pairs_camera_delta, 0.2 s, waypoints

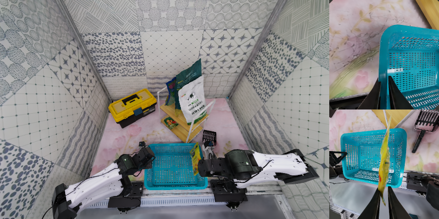R 185 283 611, -24 38 89, 97 10 22, 14. L -105 317 771, 20 26 95, 97 -15 -17, 17. Camera 894, -1 -63 -78

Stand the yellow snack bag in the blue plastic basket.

R: position x=+0 y=+0 z=+0 grip=-14 | L: position x=-1 y=+5 z=+0 rotation rx=-1.1 ry=+0.2 rz=+1.0 grip=-15
